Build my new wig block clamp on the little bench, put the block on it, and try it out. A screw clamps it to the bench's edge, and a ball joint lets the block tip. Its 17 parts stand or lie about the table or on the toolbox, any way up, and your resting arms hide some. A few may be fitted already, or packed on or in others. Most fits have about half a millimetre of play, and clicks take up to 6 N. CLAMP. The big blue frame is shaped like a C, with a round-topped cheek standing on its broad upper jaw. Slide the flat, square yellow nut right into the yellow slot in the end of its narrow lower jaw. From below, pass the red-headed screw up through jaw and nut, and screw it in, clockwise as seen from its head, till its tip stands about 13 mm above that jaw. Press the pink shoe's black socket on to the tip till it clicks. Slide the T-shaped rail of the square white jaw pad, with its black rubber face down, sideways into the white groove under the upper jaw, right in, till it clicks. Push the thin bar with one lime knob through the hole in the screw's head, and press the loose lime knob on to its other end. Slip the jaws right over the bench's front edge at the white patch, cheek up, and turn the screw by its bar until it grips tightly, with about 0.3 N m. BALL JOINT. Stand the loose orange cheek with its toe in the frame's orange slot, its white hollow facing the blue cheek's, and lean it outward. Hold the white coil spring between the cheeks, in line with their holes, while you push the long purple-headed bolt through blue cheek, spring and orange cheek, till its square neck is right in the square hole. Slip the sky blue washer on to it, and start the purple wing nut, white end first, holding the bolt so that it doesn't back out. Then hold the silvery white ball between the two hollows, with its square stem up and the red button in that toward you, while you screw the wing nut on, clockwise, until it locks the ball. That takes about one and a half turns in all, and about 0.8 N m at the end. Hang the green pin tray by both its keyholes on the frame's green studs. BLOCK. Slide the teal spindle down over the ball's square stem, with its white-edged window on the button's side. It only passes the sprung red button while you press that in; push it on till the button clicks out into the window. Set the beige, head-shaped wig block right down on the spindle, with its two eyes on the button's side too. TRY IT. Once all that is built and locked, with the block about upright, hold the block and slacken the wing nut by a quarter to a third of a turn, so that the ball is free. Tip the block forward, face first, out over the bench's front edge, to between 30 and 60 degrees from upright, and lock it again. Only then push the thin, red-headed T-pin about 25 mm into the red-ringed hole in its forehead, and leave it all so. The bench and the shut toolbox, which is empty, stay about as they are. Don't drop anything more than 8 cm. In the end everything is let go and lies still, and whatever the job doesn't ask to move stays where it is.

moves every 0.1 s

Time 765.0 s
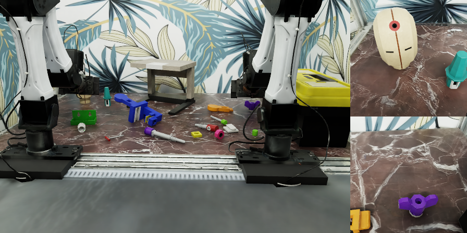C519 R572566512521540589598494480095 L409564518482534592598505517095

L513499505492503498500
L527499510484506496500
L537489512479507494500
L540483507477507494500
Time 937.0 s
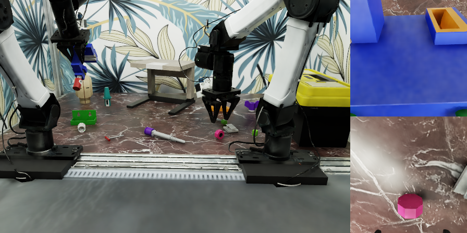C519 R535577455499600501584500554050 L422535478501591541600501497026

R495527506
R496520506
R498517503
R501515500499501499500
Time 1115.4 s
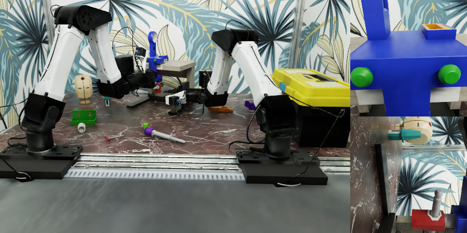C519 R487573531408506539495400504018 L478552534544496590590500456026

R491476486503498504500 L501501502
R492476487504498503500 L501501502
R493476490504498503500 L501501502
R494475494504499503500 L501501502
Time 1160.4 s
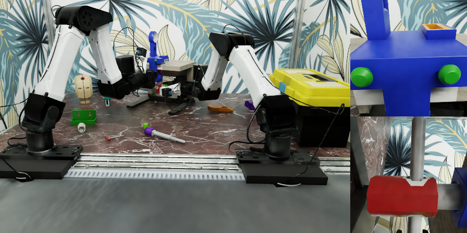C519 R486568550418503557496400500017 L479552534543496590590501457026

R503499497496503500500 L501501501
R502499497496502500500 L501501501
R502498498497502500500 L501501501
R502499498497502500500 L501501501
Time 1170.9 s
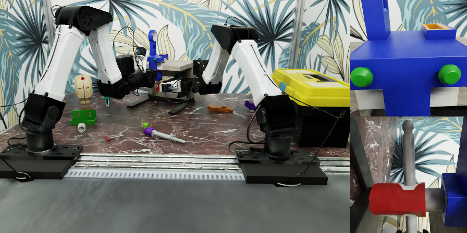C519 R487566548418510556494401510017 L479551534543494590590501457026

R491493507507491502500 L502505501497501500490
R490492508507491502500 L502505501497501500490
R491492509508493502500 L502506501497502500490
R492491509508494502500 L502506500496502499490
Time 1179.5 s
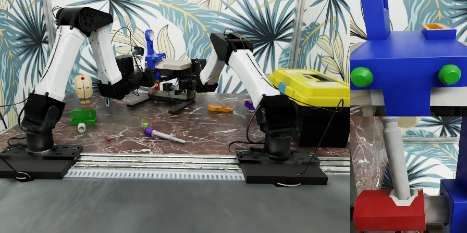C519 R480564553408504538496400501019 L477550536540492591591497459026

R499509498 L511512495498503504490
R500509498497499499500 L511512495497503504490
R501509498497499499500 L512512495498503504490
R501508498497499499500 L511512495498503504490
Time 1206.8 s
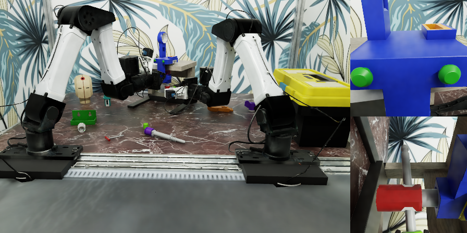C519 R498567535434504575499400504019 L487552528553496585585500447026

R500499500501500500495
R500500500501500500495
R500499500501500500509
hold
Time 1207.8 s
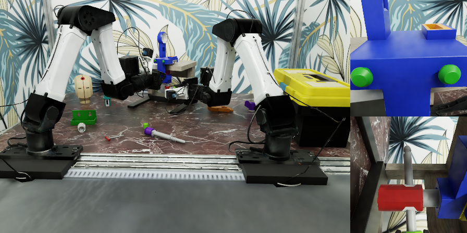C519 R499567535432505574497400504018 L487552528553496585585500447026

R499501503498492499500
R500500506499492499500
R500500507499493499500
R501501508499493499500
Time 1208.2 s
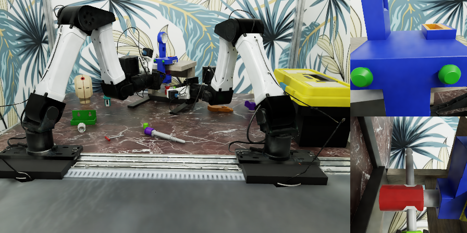C519 R499567535428506569496400504018 L487552528553496585585500447026

R501501510499493500500
R502502511499493500500
R502501511499494500500
R502500512499495500500
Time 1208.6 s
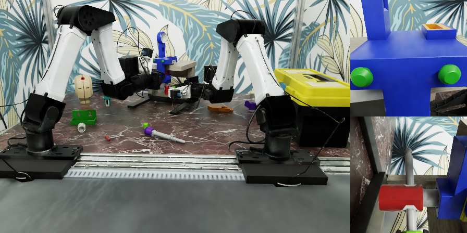C519 R498567536423506563496400505018 L487552529552496585585500447026

R502498512499495500500 L502500499
R502497512500495500500 L502500499
R502496512500495500500 L502500499
R502495512501495501500 L502500498
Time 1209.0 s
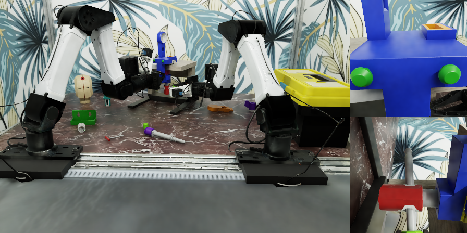C519 R497567537419508558495400506018 L487552529552496585585500448026

R501494513501495501500 L502500498
R501493513502494501500 L502500498
R500493513502495501500 L503500498
R500493514502495501500 L503500498
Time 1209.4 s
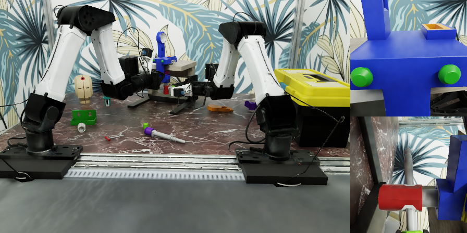C519 R497567538415508552495400507018 L486552529551496586586501449026

R500492514502496501500 L504500497
R499492515502496501500 L504500497
R499492515502496501500 L505500497
R498492516503497501500 L505500497
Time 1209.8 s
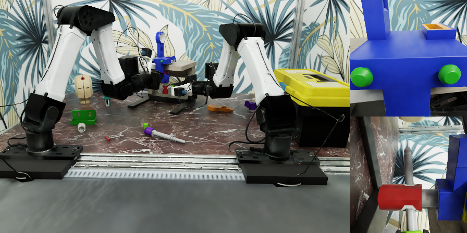C519 R495567539412508547495400507018 L485552530550496587587501450026

R498492515503497501500 L505500497
R498491515503497501500 L504500497
R497491515502497501500 L504500497
R496491515503497501500 L505500497
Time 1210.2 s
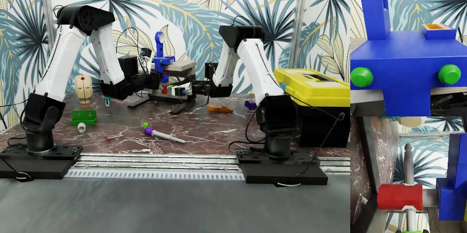C519 R494567540410507543495400507018 L485552530549496587587501451026

R494490515503497501500 L505500497
R494489515504498501500 L505500497
R496489513503499501500 L505500497
R498489511503500501500 L504500497
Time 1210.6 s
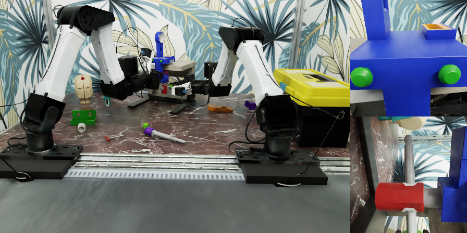C519 R493567542409507540495400506018 L485552530549496587587501451026

R498489510503501501500 L504500497
R499489510503501501500 L504500497
R499489510503501501500 L504500497
R498489510503501501500 L504500497
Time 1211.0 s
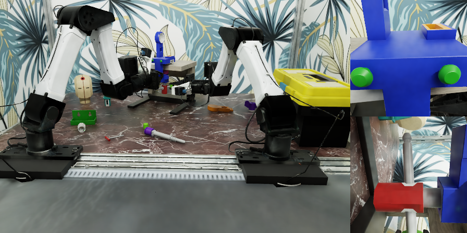C519 R493567542409508540494400506018 L485552530550496587587500450026

R499490509503501501500 L504500497
R500490507503501501500 L503500497
R501490506503502501500 L503500498
R501491505503502501500 L503500498
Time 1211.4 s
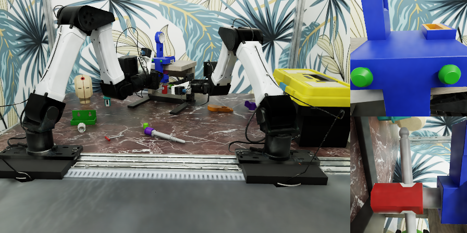C519 R493567543408507539494400506018 L485552530550496587587500450026

R501491505503502501500 L503500498
R501491505503502501500 L503500498
R501492504503502501500 L503500498
R501492504503502501500 L502500498
R501492504503502501500 L502500498
R501492504503502501500 L502500498
R501493504502502501500 L502500498
R501493503 L502500499
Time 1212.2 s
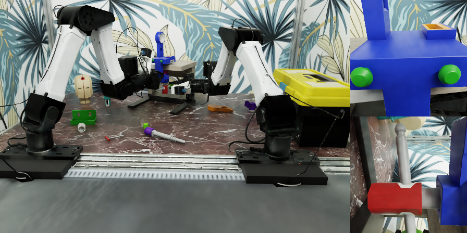C519 R493567543408507539495400506018 L485552530550496586586500450026

R501493503
R501494502
R501494502
R501495502
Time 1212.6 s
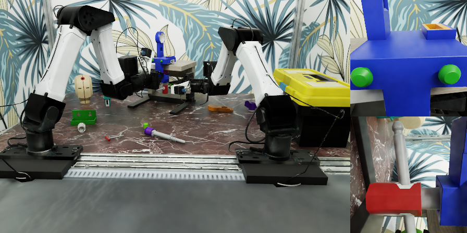C519 R493566544409507540495400506018 L485552530550496586586500450026

R501495502
R501495501
R501495501
R500496501
R500496501
R500497500
R501497501 L501502499
R500497501 L501502499
R500497500 L501502499
R500497500 L501502499
R500498500 L501502499
R500498500 L501502499
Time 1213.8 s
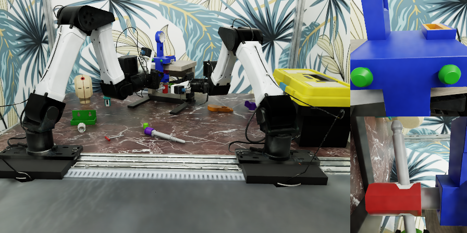C519 R493566544409506540495400505019 L485551530550495586586500450026

R500498500 L501502499
R500498500 L501502499
R500498500 L501502499
R500498500 L501502499
L501502499
R500496499503499500500 L501502499
R499495498505499500500 L501502499
R500495499504499500500 L501502499
R501495500503499500500 L501503499
R499496500 L501504499
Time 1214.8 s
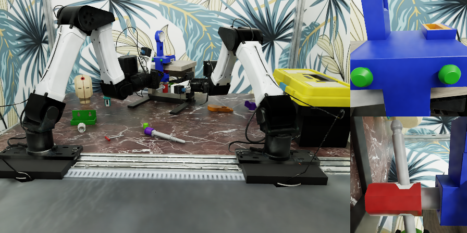C519 R493565544409505541496400504019 L485551530550494586586500450026

R496497500502497500500 L501504499
R494497501502496500500 L501504499
R494497503502496500500 L501504499
R493497503502496500500 L501504499
R493497503503495500500 L501505499
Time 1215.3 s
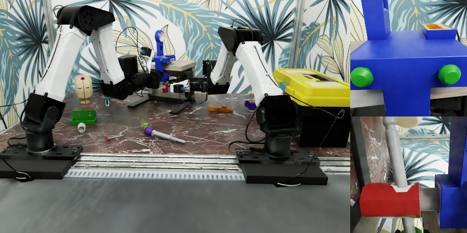C519 R492565545409506540496400504019 L485551530550494586586500450026

R493498502503495500500 L501504499
R493498502503495500500 L501504499
R492498502503495500500 L501504499
R492498502503495500500 L501504499
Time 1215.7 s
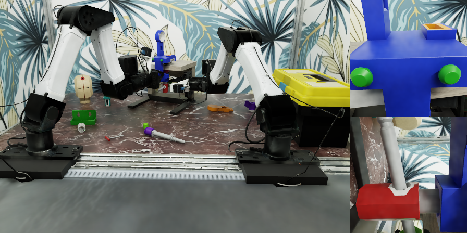C519 R491565546408506538496400504019 L485551530550494586586501450026

R491498502503496500500 L501504499
R491497502503496500500 L501504499
R490497502503496500500 L501504499
R489497502504496500500 L501504499
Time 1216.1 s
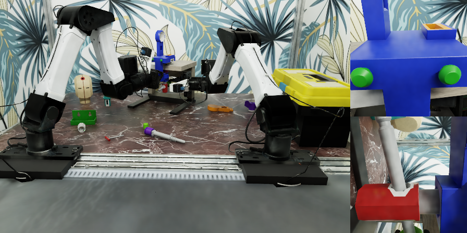C519 R490565546407506536496400504019 L485551530550494586587502450026

R490497502504497500500 L502504498
R492497501504497500500 L503504498497501500490
R493497501503497500500 L503504497497501499490
R493497500503497500500 L503504497497501499490
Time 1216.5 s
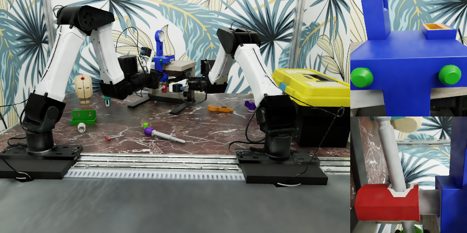C519 R489565546407506536496400504019 L485551530550494587587503451026

R493497500503497500500 L503504497497502499490
R493497500504497500500 L503504497497502499490
R493497500504498500500 L503504497497502499490
R493497500504498500500 L503504497497502499490
R493497500503498500500 L503504497497502499490
R493497500504497500500 L503504497497502499490
R493497500503497500500 L503504497497501499490
R493497500504498500500 L503504497497502499490
R493497500504498500500 L503504497497502499490
R494496499504499500500 L503503496497503499490
R494496499505500500500 L503503495497504499490
R494496497505501500500 L503503493497505499490
R495497495505502501500 L502502492497506499490
R495498492505504501500 L502502490497507499490
R497499490504504501500 L503502489497509499490
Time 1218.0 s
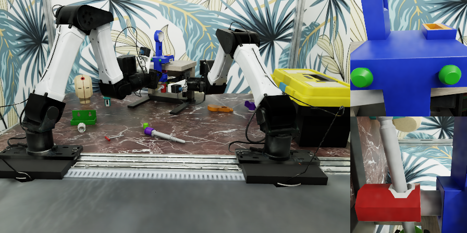C519 R488565546407504538496400502019 L484551530550495586586503450026

R498501489502504500500 L505501489497509499490
R499501488 L505500489498510498490
R499499488 L504498491498509498490
R497501484498497500500 L498498497499506499490
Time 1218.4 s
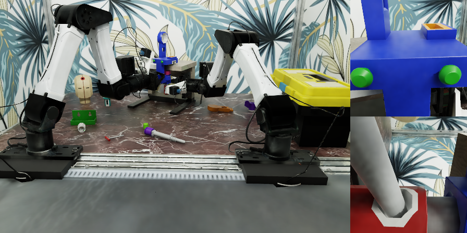C519 R489565546411503545497400499018 L487552526559496581581502441026

R495502484497495499500 L495498500499506499490
R495502483497495499500 L496498500499507499490
R494502482497494499500 L496498499498509499490
R494503481497494499500 L496498499498509499490
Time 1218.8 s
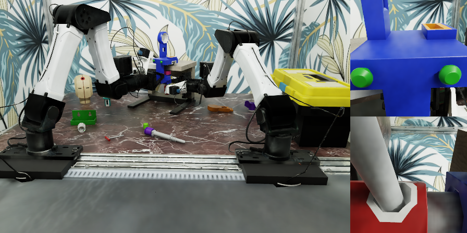C519 R490565547412502547497400499018 L487552526565496576576502435026

R493503481497493499500 L496498500498510499490
R493503479497493499500 L496499500498509499490
R493503479497493499500 L496499500498510499490
R491510477494491498500 L497498501499510499490
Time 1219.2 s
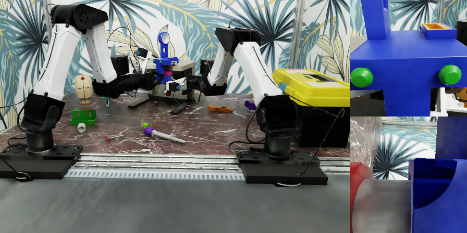C519 R491560548413498550499400495017 L487552524574497568568499426026

R490521475493490496500 L494498504500509501490
R490521474493490496500 L493499506501508501490
R490521474493490496500 L492499507501508501490
R490521473493489496500 L492499507501507501490
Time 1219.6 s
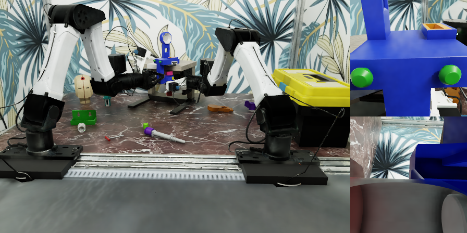C519 R491560548414498550500400495017 L488552523581498558558498419026

R490521473492489496500 L492499508502507500490
R490521472493489496500 L492499508502507500490
R490522472493489495500 L493500507502507500490
R490521472493489495500 L493500507502507500490
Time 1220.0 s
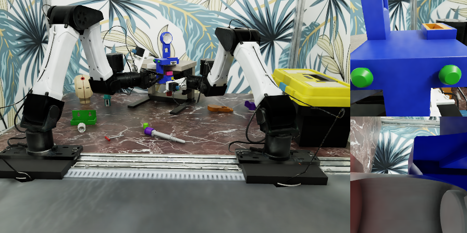C519 R491560547414498551500400495017 L487552523586498550550498414026

R490522472493489495500 L493499507502507500490
R490522472493489495500 L493499507502507500490
R489521471493489495500 L493499508502506500490
R489522471493489495500 L493499508502504499490
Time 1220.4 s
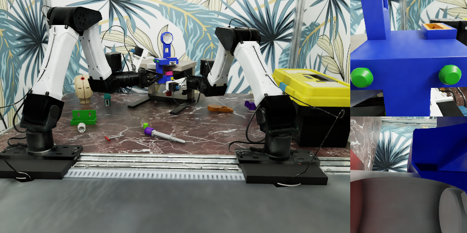C519 R491560547414498552500400496017 L487552524591498542542498409026

R489522471493488495500 L493499509502503499490
R489522471493488495500 L493499510503502499490
R488522471493488495500 L493499510
R488522471493488495500 L494498509
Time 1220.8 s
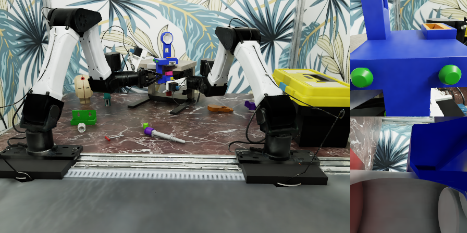C519 R491560547415498552500400496017 L487552524593498538538498407026

R488522472493487495500 L494498509502498500490
R488522472493487495500 L494498509502497500490
R488521474494487496500 L494498509502497500490
R488520476494488496500 L494498509502496499490
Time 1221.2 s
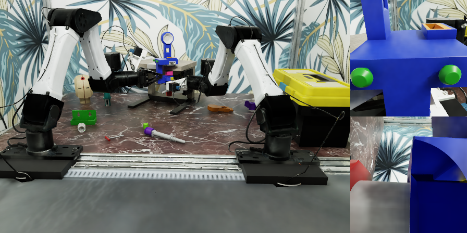C519 R491561545414500551498400497017 L487552524593498536536498407026

R488519479495489497500 L494499509502496499490
R490519483494490497500 L494498509502495499490
R492518487494492498500 L494498508501495500490
R494517490494494499500 L494498508501495500490
